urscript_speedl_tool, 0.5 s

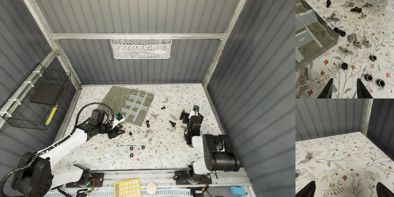R 293 763 501, 22 26 94, 97 4 -23, 94. L -164 756 372, 71 65 27, 45 -12 -88, 38. Camera 874, 0 77 63, 100 1 0

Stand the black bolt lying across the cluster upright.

speedl(in_tool([0.000, 0.000, 0.000, 0.00, 0.00, 0.00]), a=5) # right
rq_move(0) # right
speedl(in_tool([-0.104, 0.037, 0.111, 0.00, 0.03, 0.05]), a=5) # left
rq_move(152) # left
